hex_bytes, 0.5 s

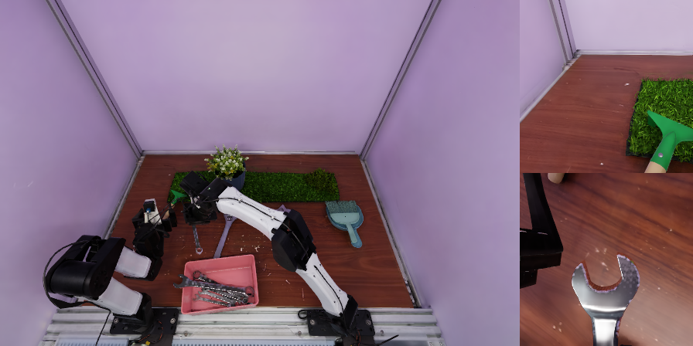R -240 750 417, -47 88 7, 84 43 34, 13. L -396 772 479, -28 14 95, 96 12 26, 93. Camera 886, -1 76 65, 100 1 0

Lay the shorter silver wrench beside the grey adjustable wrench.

7D494CACD73F7D1A01FFF800800800800800800000
